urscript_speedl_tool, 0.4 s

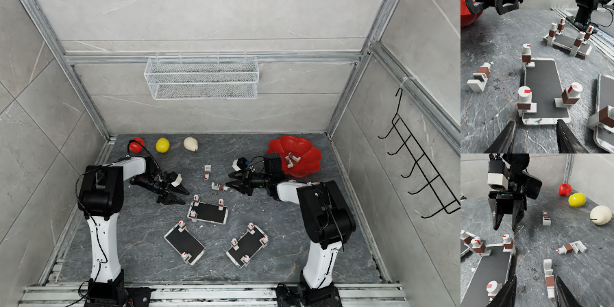R -2 758 504, -94 29 21, 23 4 97, 39. L -187 815 459, 89 39 -24, -22 -9 -97, 39. Camera 879, 0 76 65, 100 0 0

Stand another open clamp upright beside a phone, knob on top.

speedl(in_tool([-0.031, 0.084, 0.038, -0.04, -0.42, -0.24]), a=5) # right
rq_move(146) # right
speedl(in_tool([-0.013, 0.000, 0.003, 0.01, -0.02, 0.06]), a=5) # left
rq_move(145) # left
